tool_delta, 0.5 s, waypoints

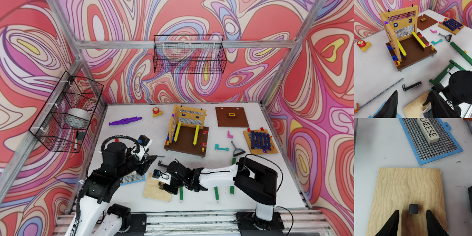R -79 865 282, -70 71 11, 16 1 99, 37. L -114 645 332, 56 51 65, 77 -1 -64, 42. Camera 905, 0 77 63, 100 1 0

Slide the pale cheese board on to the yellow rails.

R500501511498500501499 L501500500500500500501
